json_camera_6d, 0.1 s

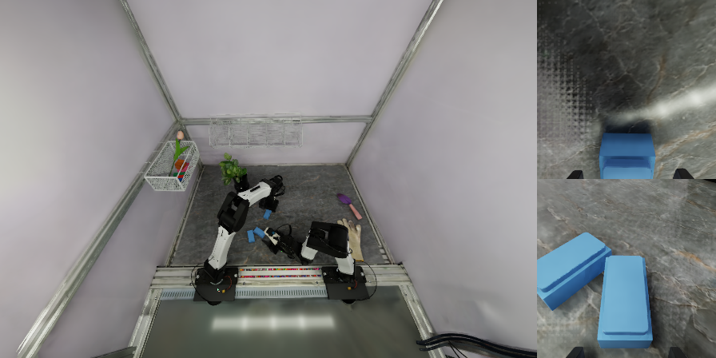R -10 325 878, -74 -14 65, 57 -64 51, 52. L 3 189 963, 0 64 77, 94 27 -22, 55. Camera 900, 0 -63 -78
{"right": {"position": [-0.010, 0.325, 0.878], "rotation": [-0.351, -0.753, -0.557, 0.570, -0.644, 0.511], "gripper": 0.052}, "left": {"position": [0.003, 0.189, 0.963], "rotation": [0.347, -0.724, 0.596, 0.938, 0.266, -0.222], "gripper": 0.055}}

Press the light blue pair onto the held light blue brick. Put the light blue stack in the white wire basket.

{"right": {"position": [-0.016, 0.325, 0.881], "rotation": [-0.345, -0.746, -0.569, 0.560, -0.651, 0.513], "gripper": 0.054}, "left": {"position": [0.000, 0.199, 0.974], "rotation": [0.364, -0.715, 0.597, 0.931, 0.280, -0.233], "gripper": 0.054}}
